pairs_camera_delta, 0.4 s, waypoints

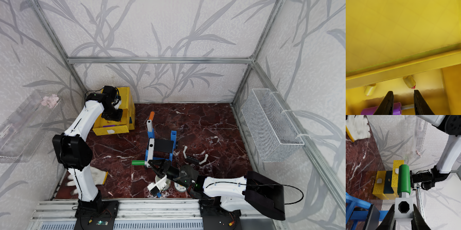R -100 224 698, -91 -33 26, 2 -65 -76, 22. L -333 24 897, -4 39 92, 99 13 -2, 29. Camera 903, 1 -63 -77

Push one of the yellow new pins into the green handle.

R: position x=+0 y=+0 z=+0 grip=-10 | L: position x=+2 y=-13 z=-6 rotation rx=+7.8 ry=-13.5 rz=-17.4 grip=+1
